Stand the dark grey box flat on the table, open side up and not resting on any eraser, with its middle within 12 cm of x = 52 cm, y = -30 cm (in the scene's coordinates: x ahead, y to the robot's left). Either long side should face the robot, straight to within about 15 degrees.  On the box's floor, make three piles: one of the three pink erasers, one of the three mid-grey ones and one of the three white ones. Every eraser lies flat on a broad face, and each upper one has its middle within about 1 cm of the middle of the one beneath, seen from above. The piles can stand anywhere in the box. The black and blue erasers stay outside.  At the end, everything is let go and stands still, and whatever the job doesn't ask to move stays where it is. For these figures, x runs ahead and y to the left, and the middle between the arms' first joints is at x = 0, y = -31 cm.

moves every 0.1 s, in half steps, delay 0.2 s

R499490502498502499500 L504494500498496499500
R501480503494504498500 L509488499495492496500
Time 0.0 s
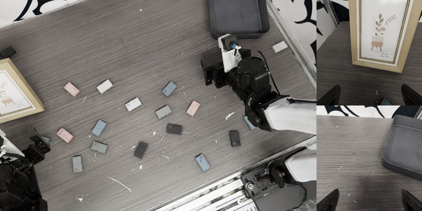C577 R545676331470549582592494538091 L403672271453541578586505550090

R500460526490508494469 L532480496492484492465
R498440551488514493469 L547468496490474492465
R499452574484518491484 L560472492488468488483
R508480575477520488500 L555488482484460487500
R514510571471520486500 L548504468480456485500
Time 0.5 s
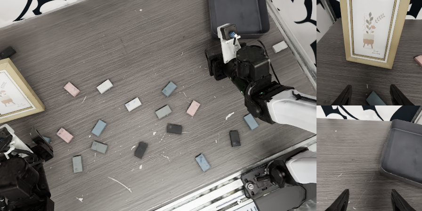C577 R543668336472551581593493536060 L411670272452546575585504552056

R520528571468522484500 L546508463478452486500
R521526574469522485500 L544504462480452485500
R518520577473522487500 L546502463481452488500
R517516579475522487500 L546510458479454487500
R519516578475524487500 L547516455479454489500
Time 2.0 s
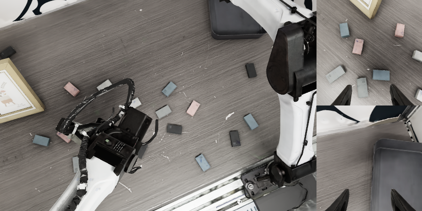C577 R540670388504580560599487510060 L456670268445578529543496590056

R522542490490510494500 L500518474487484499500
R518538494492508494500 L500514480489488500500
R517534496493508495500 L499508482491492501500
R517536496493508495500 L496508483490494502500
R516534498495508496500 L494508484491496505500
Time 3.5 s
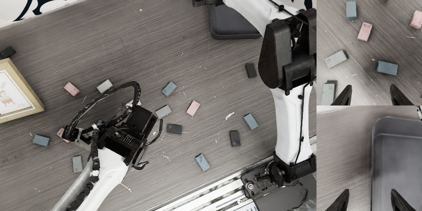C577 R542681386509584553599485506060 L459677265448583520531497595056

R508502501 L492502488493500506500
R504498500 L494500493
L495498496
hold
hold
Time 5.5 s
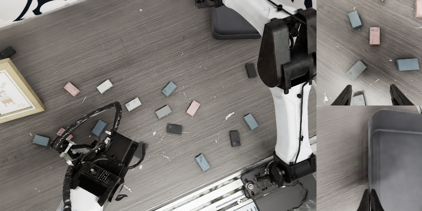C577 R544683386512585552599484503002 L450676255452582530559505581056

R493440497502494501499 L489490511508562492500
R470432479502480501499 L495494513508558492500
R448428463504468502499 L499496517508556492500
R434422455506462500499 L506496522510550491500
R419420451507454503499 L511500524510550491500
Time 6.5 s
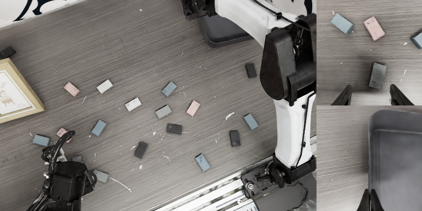C577 R531679372501588548595484527002 L440682247475586545592507539056

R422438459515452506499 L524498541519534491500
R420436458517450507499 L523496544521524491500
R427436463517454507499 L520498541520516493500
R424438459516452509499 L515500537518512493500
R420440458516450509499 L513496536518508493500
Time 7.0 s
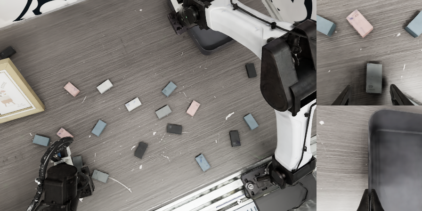C577 R519680362489588546586485550002 L442688247485586548597504522056

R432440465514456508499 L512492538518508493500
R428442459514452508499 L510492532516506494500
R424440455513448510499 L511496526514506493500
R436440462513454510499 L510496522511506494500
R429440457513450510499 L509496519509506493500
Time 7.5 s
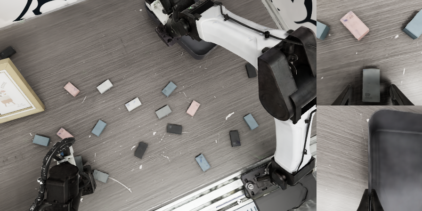C577 R507679353477588541571486569002 L442689250486585551598503520056

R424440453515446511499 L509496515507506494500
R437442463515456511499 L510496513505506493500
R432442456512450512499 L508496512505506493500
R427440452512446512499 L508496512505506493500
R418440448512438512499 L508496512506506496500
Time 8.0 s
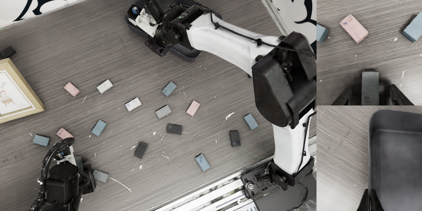C577 R497679344467588534553487584002 L443689251487584553598503520056

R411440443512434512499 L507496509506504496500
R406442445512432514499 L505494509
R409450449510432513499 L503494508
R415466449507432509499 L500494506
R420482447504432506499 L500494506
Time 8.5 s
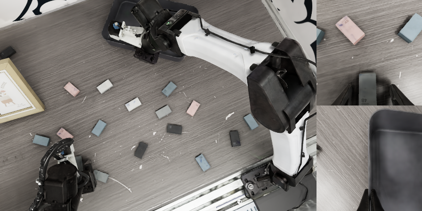C577 R484675335456587524525486596002 L443690251490583554598500518056

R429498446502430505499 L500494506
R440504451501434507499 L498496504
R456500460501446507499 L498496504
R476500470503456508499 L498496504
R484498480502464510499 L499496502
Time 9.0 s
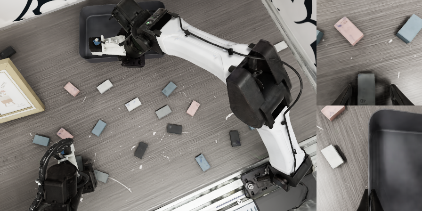C577 R472678328450587507491487599002 L444689252491583555598499517056

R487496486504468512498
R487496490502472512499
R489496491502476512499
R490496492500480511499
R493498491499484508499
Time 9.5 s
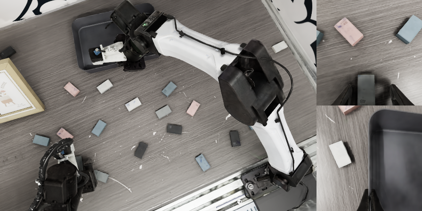C577 R471681326450587500476486596002 L444689252491583555598499517056

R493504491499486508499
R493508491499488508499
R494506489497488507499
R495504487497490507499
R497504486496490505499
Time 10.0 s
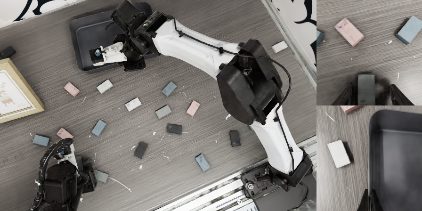C577 R470682326449586500473484595002 L444689252491583555598499518056

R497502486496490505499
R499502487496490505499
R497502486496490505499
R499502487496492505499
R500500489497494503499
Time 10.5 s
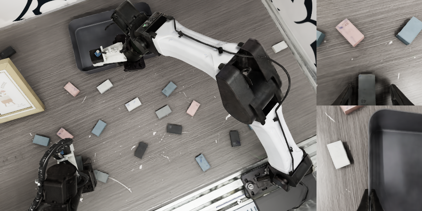C577 R470683326448585499472484595002 L444689252490583555598499518056

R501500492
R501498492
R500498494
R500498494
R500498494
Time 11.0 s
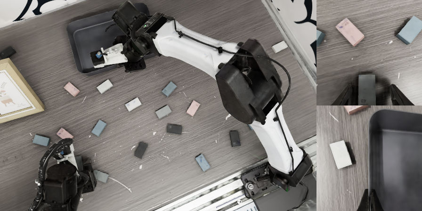C577 R470683326447585498470483594002 L444689252490583555598499518056

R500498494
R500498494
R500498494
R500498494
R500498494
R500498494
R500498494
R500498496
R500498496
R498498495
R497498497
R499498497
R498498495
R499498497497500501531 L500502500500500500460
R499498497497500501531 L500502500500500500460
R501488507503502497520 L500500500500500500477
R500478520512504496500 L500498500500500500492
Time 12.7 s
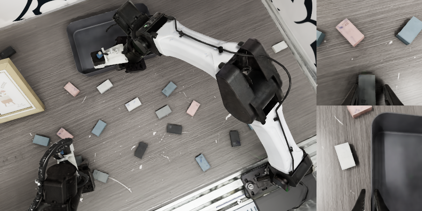C577 R470683323445583493469488594021 L444689252490583555598499518029

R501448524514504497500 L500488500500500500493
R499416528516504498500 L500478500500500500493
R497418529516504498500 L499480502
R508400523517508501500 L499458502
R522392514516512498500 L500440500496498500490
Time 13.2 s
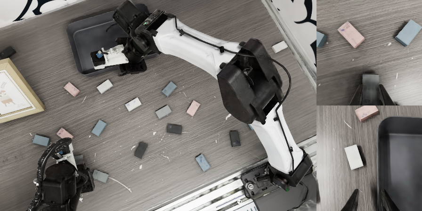C577 R470680322447584489468492595031 L444687253490582556598499518021

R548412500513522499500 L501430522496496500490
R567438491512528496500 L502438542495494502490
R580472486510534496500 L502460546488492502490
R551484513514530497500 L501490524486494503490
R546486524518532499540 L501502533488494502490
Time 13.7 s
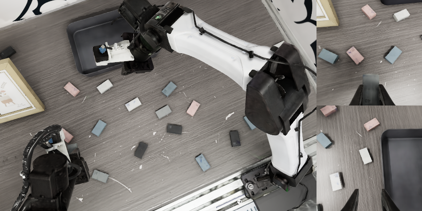C577 R477666315446583490474495597031 L444672260489580559598498520021

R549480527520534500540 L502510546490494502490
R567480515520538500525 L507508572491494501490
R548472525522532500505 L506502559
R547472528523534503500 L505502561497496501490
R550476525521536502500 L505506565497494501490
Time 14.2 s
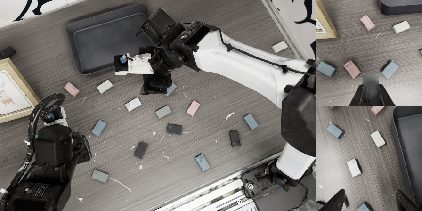C577 R490667307447585494489501599074 L444670271487583555597499524021

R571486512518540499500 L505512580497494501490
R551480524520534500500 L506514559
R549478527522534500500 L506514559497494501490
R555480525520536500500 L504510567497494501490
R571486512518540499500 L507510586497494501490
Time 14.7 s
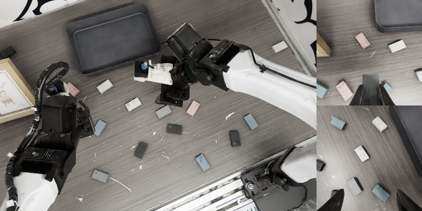C577 R501666301446584501505502600075 L445669285486583554596499527021

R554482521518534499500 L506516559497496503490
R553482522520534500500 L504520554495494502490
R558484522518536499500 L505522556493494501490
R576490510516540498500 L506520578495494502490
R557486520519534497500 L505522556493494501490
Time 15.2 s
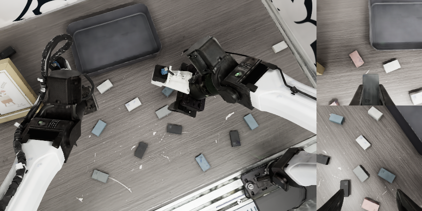C577 R512665296446584508521504598075 L446668300484582555595499530021

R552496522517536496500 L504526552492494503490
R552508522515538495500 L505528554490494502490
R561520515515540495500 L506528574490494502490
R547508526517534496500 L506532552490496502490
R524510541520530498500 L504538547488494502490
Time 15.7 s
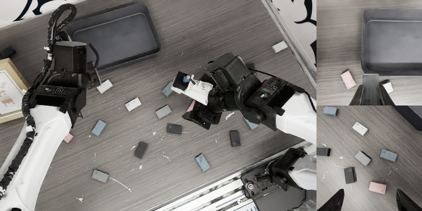C577 R523667289447584515536507593075 L447667316482581556594498533021

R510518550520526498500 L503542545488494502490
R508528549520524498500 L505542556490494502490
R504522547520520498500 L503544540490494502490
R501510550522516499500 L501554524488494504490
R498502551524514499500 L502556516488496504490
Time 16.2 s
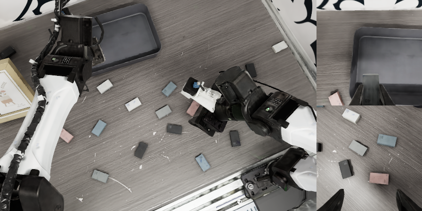C577 R528674288450584519547509588075 L448667331481580556593497536021

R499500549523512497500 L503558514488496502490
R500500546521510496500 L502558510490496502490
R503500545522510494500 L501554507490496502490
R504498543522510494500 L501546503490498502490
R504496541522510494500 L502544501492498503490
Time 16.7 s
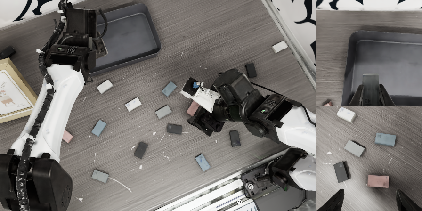C577 R527677289449584520549509587075 L449671336479581554592498538021

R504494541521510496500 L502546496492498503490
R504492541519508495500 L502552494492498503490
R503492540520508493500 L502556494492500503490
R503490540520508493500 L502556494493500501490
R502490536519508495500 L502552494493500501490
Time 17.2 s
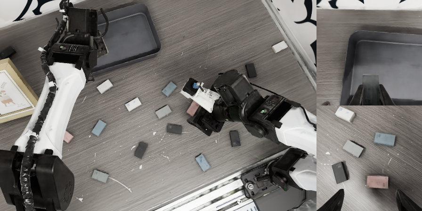C577 R527677289449583521550508586075 L448673337478582554592498539021

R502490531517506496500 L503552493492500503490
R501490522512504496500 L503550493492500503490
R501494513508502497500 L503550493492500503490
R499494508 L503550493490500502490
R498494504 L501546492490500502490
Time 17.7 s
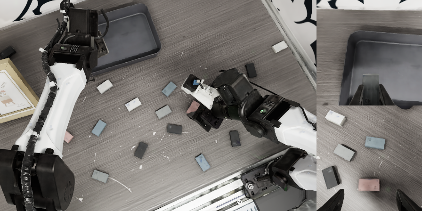C577 R528677293452583529553501585075 L448673337478581554592498539021

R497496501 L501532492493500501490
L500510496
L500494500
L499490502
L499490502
